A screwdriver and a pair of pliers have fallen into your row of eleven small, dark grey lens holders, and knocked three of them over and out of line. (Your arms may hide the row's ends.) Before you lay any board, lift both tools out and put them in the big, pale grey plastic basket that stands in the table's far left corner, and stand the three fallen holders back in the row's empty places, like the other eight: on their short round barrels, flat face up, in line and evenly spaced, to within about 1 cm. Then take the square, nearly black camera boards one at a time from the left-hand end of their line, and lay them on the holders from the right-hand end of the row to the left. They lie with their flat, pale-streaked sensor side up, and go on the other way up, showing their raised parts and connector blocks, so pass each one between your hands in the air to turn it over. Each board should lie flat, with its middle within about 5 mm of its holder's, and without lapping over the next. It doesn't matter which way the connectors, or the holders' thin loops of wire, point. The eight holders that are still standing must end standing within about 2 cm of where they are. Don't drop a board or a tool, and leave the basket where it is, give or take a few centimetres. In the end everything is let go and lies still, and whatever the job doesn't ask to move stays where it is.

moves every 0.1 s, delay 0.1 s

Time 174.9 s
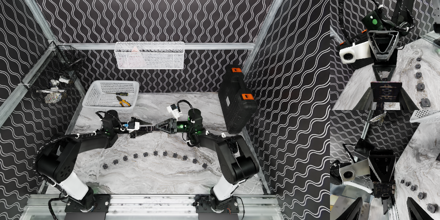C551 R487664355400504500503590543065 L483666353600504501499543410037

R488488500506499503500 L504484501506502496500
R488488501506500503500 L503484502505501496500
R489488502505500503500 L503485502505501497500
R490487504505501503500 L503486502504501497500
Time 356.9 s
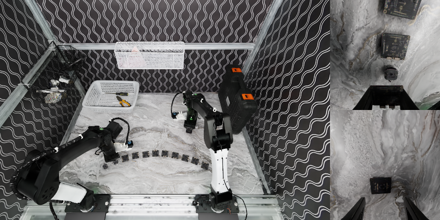C551 R536707386500600501525499597056 L429706331499600502541503409037

R501519497499500500500 L503519499499500500500
R502519495 L502516499
R501516497 L502513501
R501514497499500500500 L502512501500501500500
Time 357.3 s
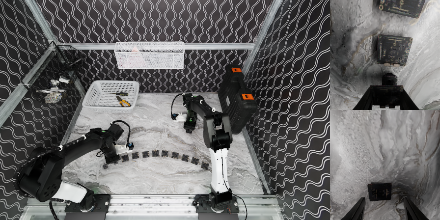C551 R536711385500600500525500597056 L429710330498600500542501409037

R501513497 L502512500
R501511497 L502509501
R502511495499500500500 L501508499499501500500
R502511493 L500507498
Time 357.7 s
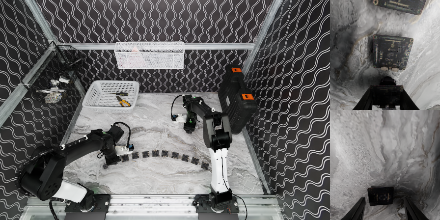C551 R536713384500600499525500597056 L429712329497600500541501409037

R502509494498500500500 L500507497
R501507495 L500506498
R501504498 L501504501
R501504498 L502503502
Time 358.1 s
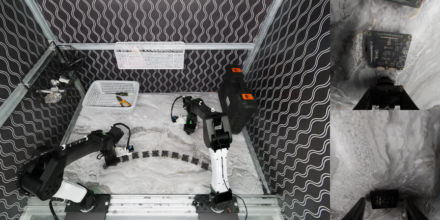C551 R536715383501600498525502597056 L428713328497600498541500409037

R501504498 L502503502
R500504498 L502503502
R500503498 L501502502
R500503498 L501502501
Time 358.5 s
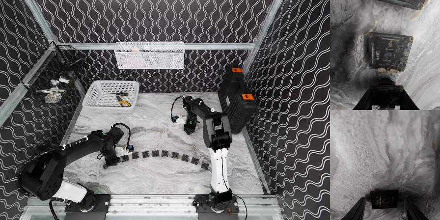C551 R536715383501600498525502597056 L429714328497600499541501409037

R500502499
hold
hold
hold
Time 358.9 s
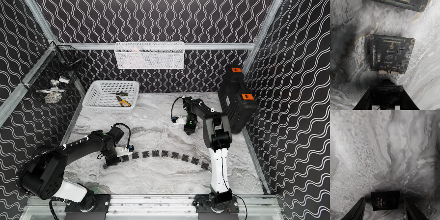C551 R536715383501600498525502597056 L429714329498600499541500409037

hold
R500501499500500500475 L500500499499500500525
R500501499500500500475 L500500500499500500525
R500500499500500500485 L500500500499500501517
R500500499500500500495
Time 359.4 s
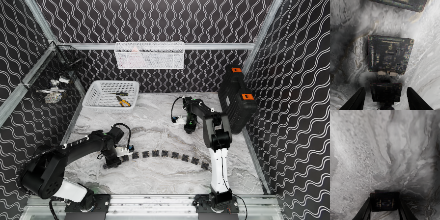C551 R536716383501600498524502597037 L429715328497600498541500409060

R500500499500500500495 L500498501
L501498502
R500494499500500500506 L501491502
R500489499 L500485502
R500479499501500501500 L500476502501496497500
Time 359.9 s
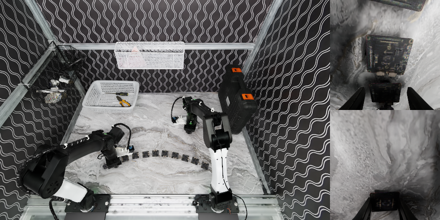C551 R536716383501600498524502597037 L429714328497600498541499409060

R500469499501501502500 L500470501502493493500
R498459499505501508500 L503466501503489487500
R495450501511502514500 L504466502502484483500
R489445501516501519500 L510469504501482480500
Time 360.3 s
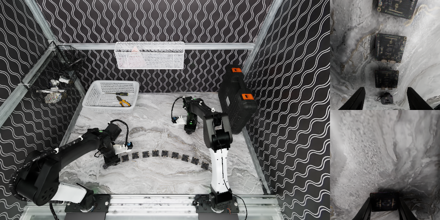C551 R536711381496600498525503597037 L430706329506600501547498412060

R484448498517500521500 L516471506500482478500
R476456498517499522500 L521471508500483476500
R472461497517498523500 L523471511501484474500
R470463497518497523500 L525469513501484473505
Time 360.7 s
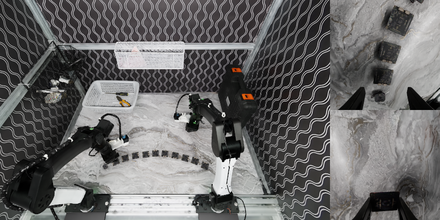C551 R532701377478597509526497597037 L433699330525597503559487420060

R470460498519497524500 L527469515501485472505
R469457500520496525500 L529467518501486471500
R468456501520496525500 L529466520502487471500
R468456500519496525500 L529465521502488470500
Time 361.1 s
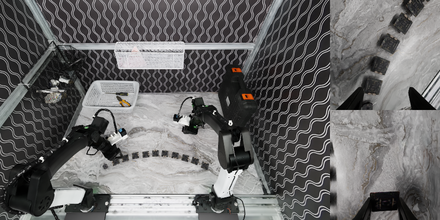C551 R526694371458589519523490597037 L440693333547588505565470430065

R468457499518495525500 L530464522502489469500
R467456498518494526500 L530462523502490469500
R467455497518494526500 L530461523501491468500
R467454496518493526500 L530462523500492468500
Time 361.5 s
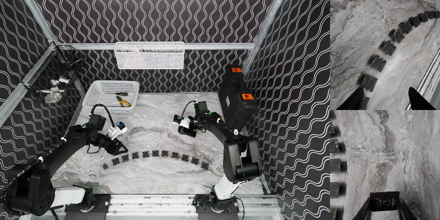C551 R519689367440576526522485596037 L448686337567573510561452437065

R466452495519492526500 L530462523499493468500
R466451495519491525500 L530464522498495468500
R466451493519490525500 L530466520496497468500
R467450493519489525500 L530467518496499469500
